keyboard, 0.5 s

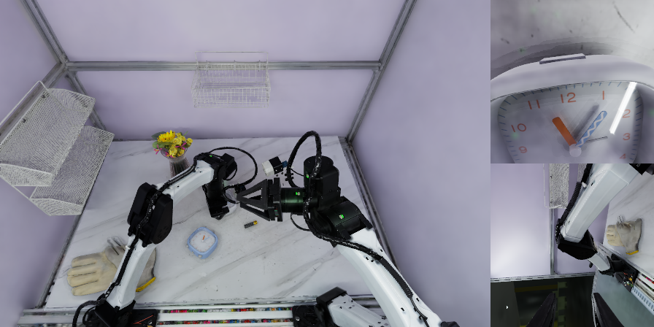R 0 526 313, -98 19 9, 19 98 6, 33. L -108 869 490, -4 100 -5, 33 -3 -94, 94. Camera 889, 0 78 63, 100 -1 0

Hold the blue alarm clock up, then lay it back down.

R> a22 f37 w1 i12 q15 l5 z16 L> a26 r38 s15 q10 l5
